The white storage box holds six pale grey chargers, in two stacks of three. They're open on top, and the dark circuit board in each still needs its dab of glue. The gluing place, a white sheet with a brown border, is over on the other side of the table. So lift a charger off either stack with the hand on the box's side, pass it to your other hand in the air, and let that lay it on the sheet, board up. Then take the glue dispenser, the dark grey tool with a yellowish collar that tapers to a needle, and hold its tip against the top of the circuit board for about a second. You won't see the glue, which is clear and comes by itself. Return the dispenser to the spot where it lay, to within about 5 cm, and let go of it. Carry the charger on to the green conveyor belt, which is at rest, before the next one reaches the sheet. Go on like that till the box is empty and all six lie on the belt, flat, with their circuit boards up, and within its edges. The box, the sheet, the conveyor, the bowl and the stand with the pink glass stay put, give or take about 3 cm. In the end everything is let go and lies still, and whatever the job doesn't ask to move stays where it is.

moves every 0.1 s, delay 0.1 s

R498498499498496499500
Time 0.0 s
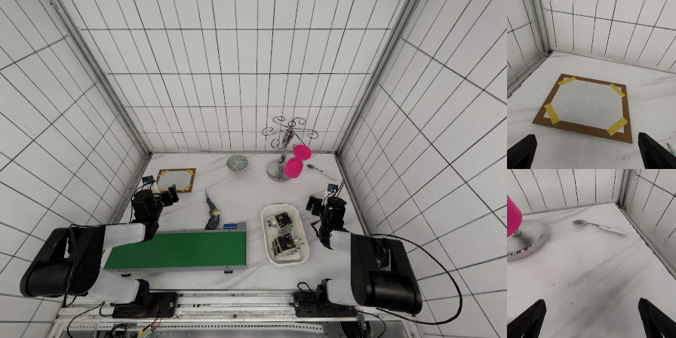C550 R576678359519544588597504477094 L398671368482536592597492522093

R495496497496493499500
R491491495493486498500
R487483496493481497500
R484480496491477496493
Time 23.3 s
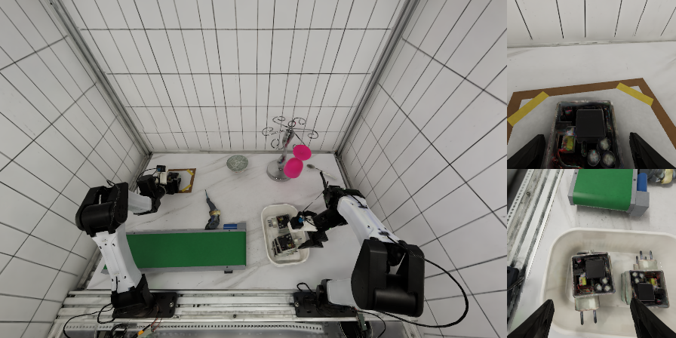C550 R537669313437576488482501598077 L393694398509544590599500490077

L500505498
L499503499
hold
hold
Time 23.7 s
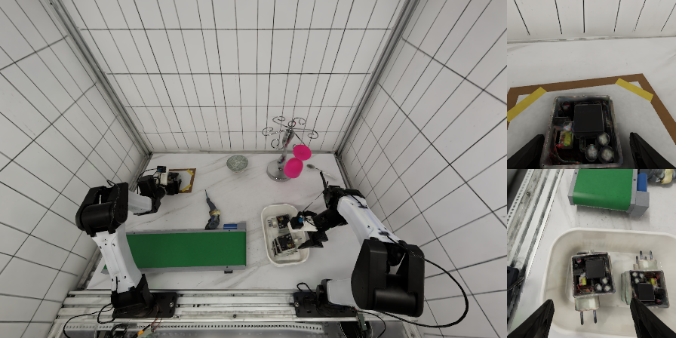C550 R537669313437576488482501598077 L393695397510545589599500490078

L499489498
L499478495
L501459487500498500500
L504438482500497500500
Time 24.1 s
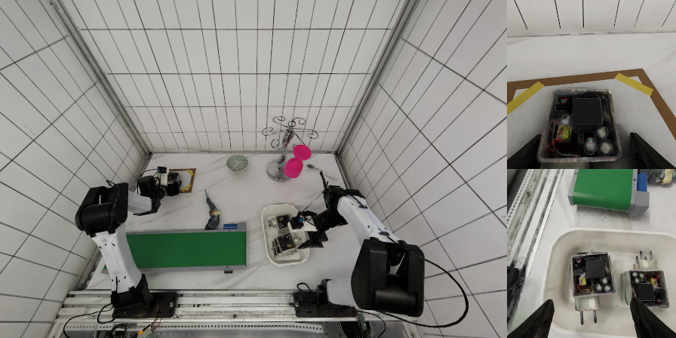C550 R537669313437576488482501598077 L393696395510548587599499489078

L515439481498493499496
L526453481495490499500
L532479479490489497500
L536498474485487496500
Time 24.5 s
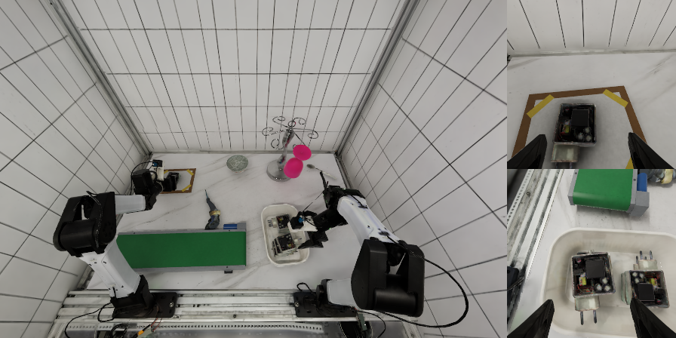C550 R537669313437576488482501598077 L398679390506549587600499493075

L530501473484483496500
L525495475487482497500
L526490476488482497495
L526487477489481497495
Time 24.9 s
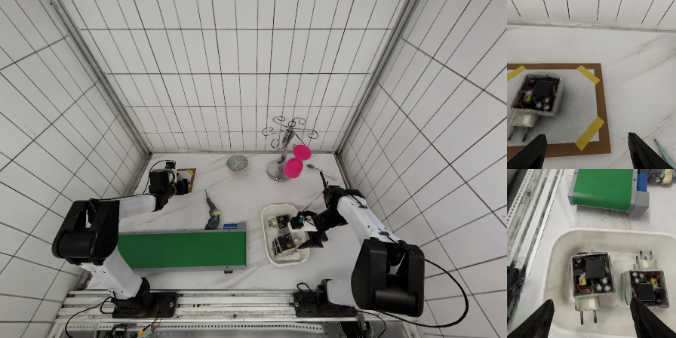C550 R537669313437576488482501598077 L412682382501563577600496502074

L523485480490481498495
L525481481491481498495
L526480480491480498495
L524480480492481498500
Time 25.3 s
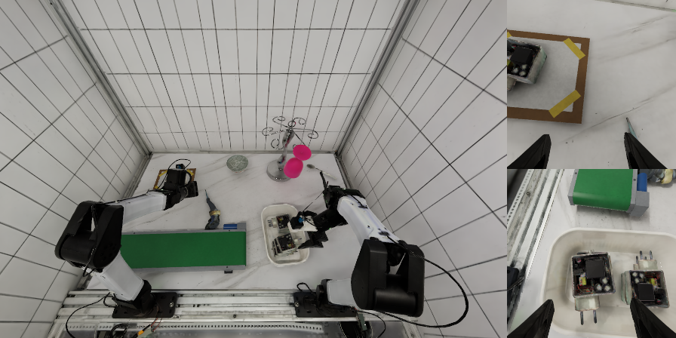C550 R537669313437576488482501598078 L423683376493574567599496514066

L525482478491481498495
L525486476489480498495
L523489476489481499500
L523495475488482500495
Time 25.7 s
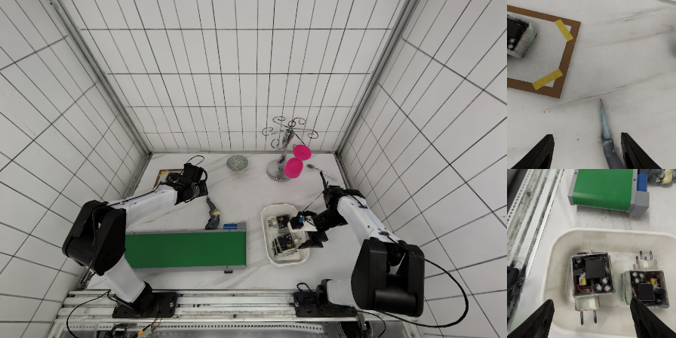C550 R537669313437576488482501598078 L435678371488581558596495527061

L517500474488483501495
L513500476489484502500
L507497482492486502500
L505497485494488502500
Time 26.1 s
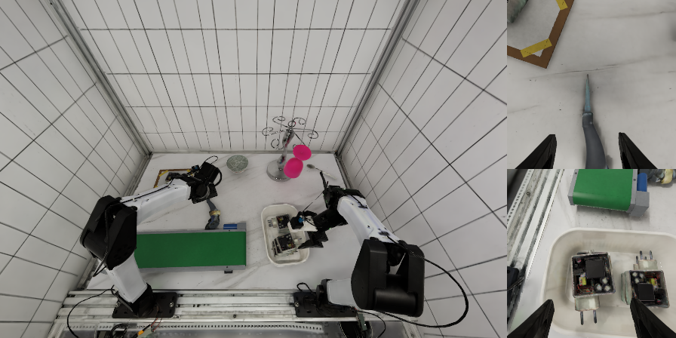C550 R537669313437576488482501598078 L444679365483587546592498538056

L503498488496490502500
L504498489497491502500
L504497491498493502500
L503495495499494502500
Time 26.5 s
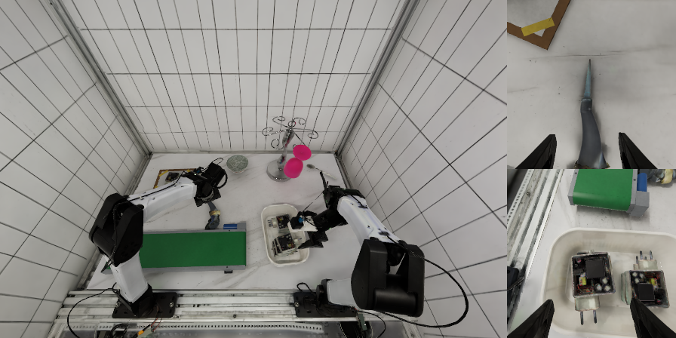C550 R537669313437576488482501598078 L447681361481590539589500545056

L500496497500495502500
L499499498501496503500
L499501499501497503500
L499501499501498503500
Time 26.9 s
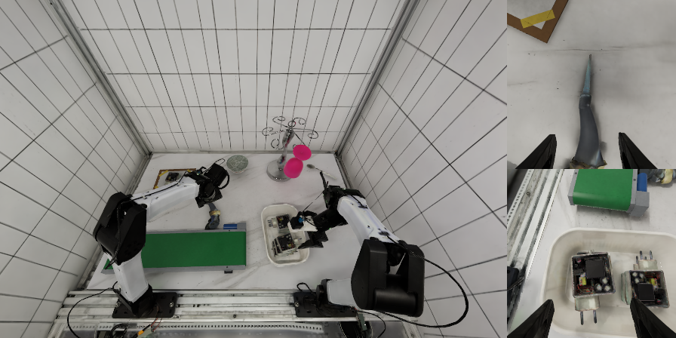C550 R537669313437576488482501598078 L448682361480591537588500547056

L498499499501498503500
L497497499502498503500
L498496499502498502500
L498496499502498502500
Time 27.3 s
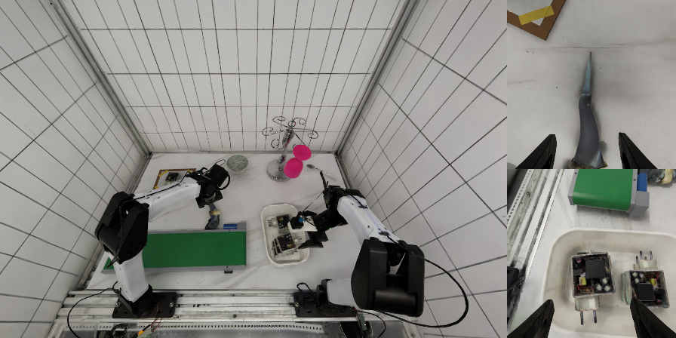C550 R537669313437576488482501598078 L448683361479591537588501547056

L497496498502498503500
L497497498501498503500
L497497498
L497497499
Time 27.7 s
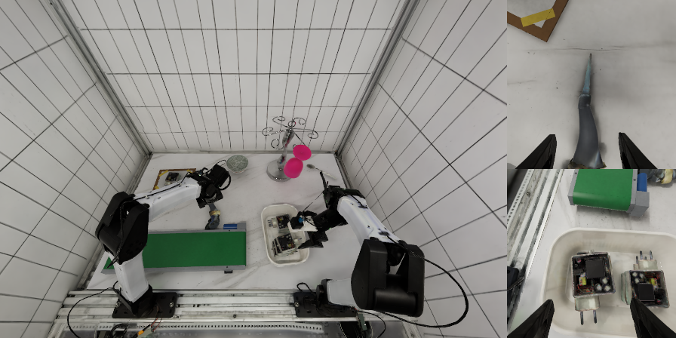C550 R537669313437576488482501598078 L448683361478590538588501548056

L498498500
L499498500
L500498501
L501498501
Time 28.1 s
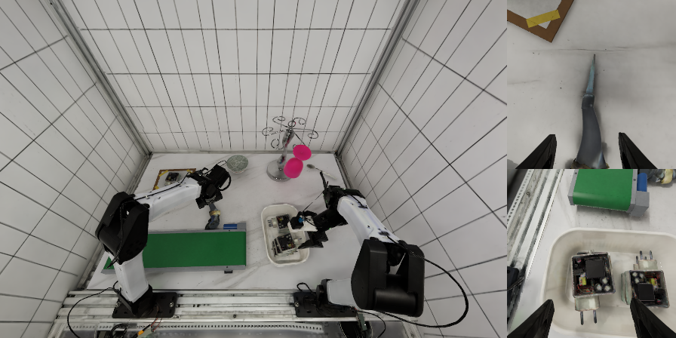C550 R537669313437576488482501598078 L447682360476590538587503549056

L501498501
L501498501
L501498502
L501498502
L501498502
L501498501
hold
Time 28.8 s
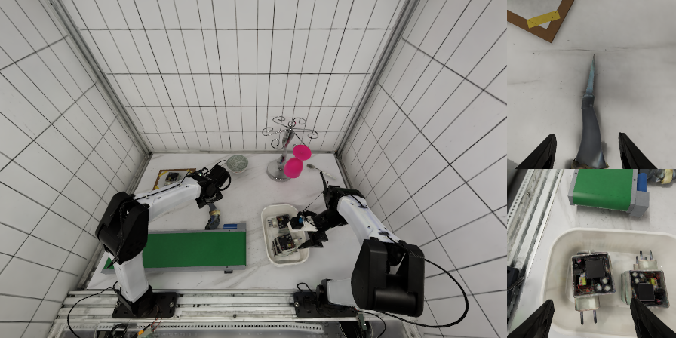C550 R537669313437576488482501598078 L447682360476590538587502549056

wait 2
L501511500
L501522500500501499500
L500535499
L499546497
L500545497
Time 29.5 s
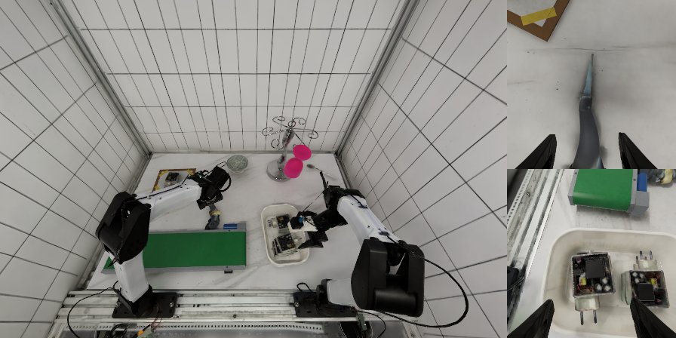C550 R537669313437576488482501598078 L448686361477589539587501549056

L501538498
L502528500
L502522500
L501518499500502500495
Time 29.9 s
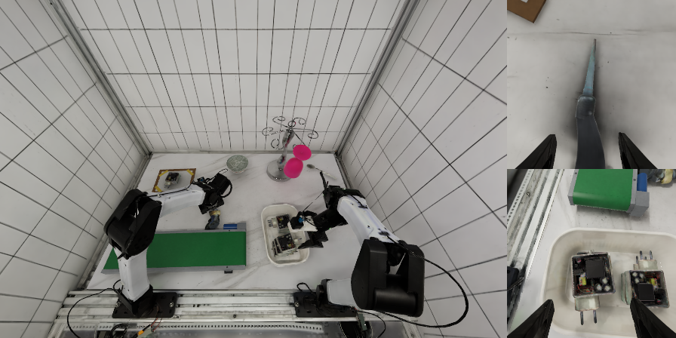C550 R537669313437576488482501598078 L448695360477589539587501549056

L499516496499502501495
L498514495
L498513495498501501500
L497512495497501502500
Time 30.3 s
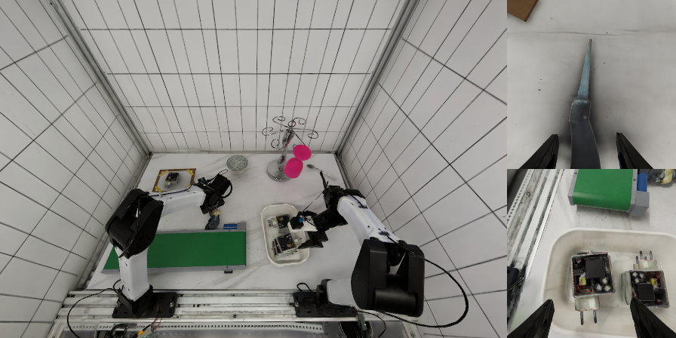C550 R537669313437576488482501598078 L448696361478589540587499549052

L497513494497501502500
L497511494497501502500
L497507495
L499504498
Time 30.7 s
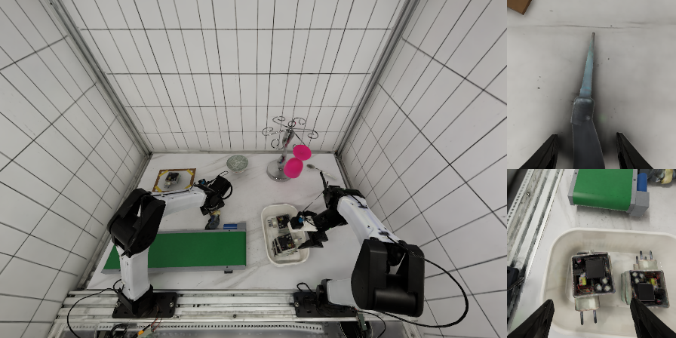C550 R537669313437576488482501598078 L448698361477589539587501548052

L499504497
L499503497
L499503497499500500490
L499503497499500500490
L499503497498500500495
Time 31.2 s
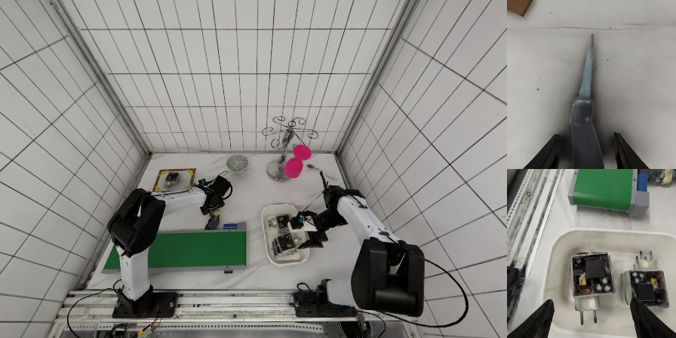C550 R537669313437576488482501598078 L448698361477589540588501548045

L500503497
L501503497
L501503497
L501503497498500499476
L500503497498500499476
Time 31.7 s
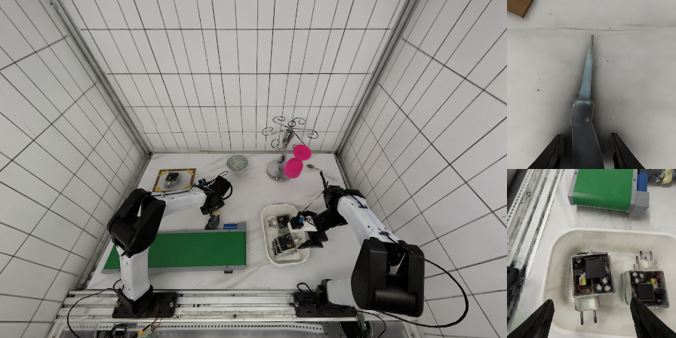C550 R537669313437576488482501598078 L448698361477589540588501548038

L500502497499500500487
L500502497499500500487
L500502498499500500487
L500502498
L500502498
L500491498
L500480498
L497459499
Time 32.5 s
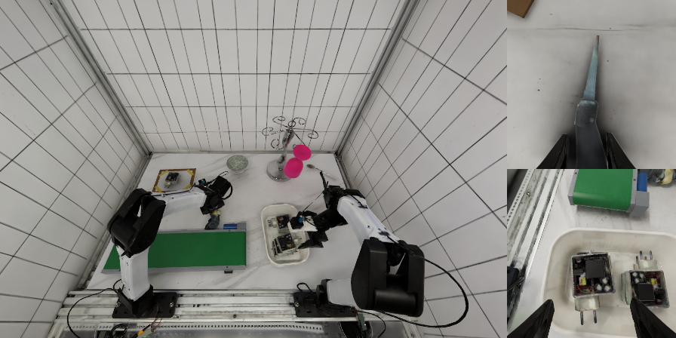C550 R537669313437576488482501598078 L448698361477589540588501548033

L494438501498500499490
L483432509499500498490
L473429520502500496490
L476438524507500497490
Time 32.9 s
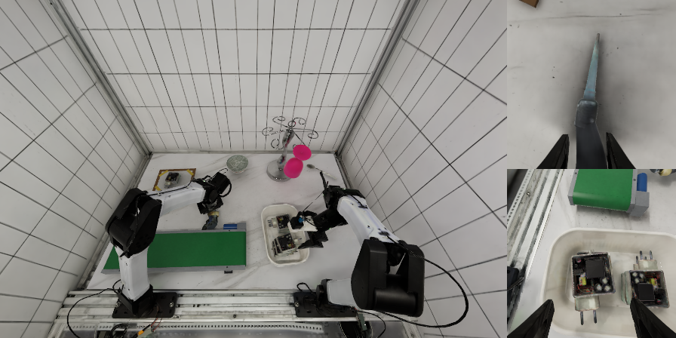C550 R537669313437576488482501598078 L446694357477593528588507547033

L475442526509500497490
L474448528508502497490
L469448533508502495490
L462447539509501495490
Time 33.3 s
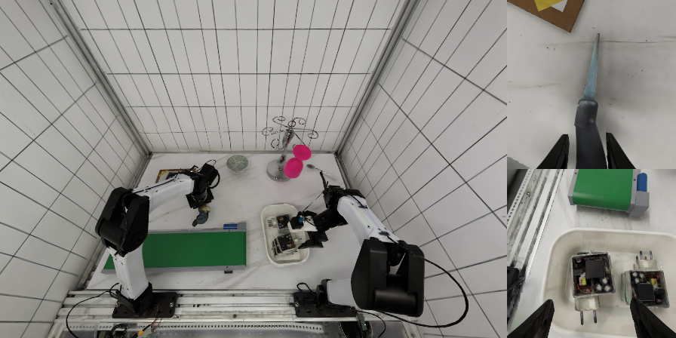C550 R537669313437576488482501598078 L436689359479596521587509548033

L471451535511502497490
L473455532510503498490
L471459531508504498490
L465459534507503497490
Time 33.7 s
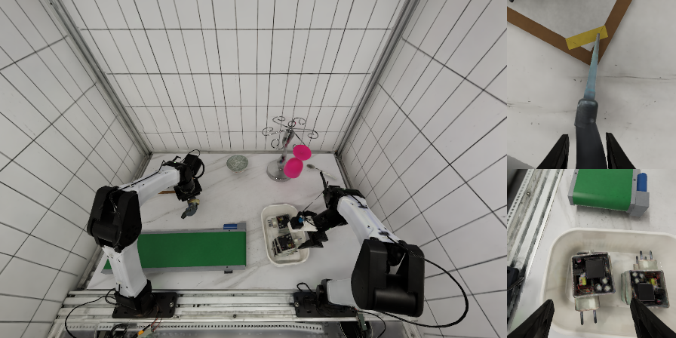C550 R537669313437576488482501598078 L426684365483597518587506549033

L469463532508502499490
L468467530506502500490
L472469526505503501490
L474468527506503500490
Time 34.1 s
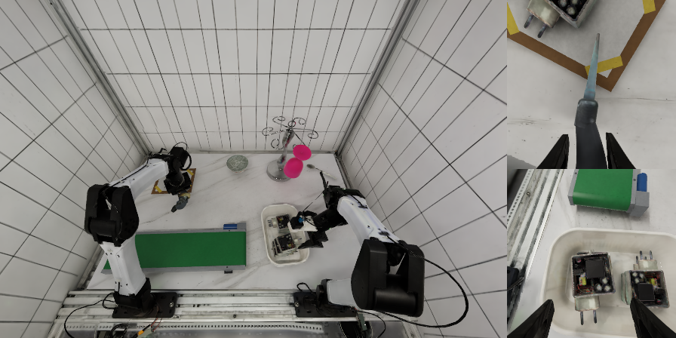C550 R537669313437576488482501598078 L416681370487598515587504550033

L474468525507502501490
L475470522507502501490
L479472521508502502490
L482474521508502502490
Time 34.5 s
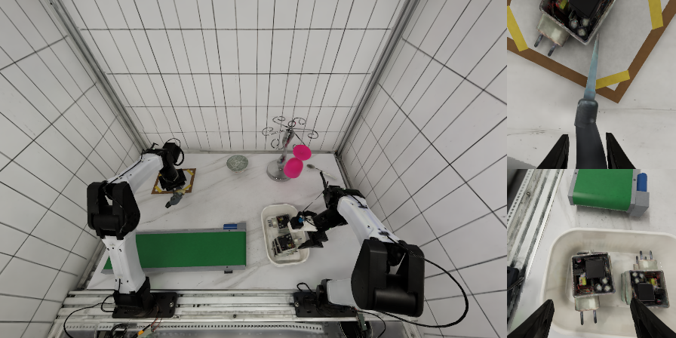C550 R537669313437576488482501598078 L410681373491599511587503549033

L484473520509502503490
L485472521510501503490
L488474520510501503490
L489476519510501503490
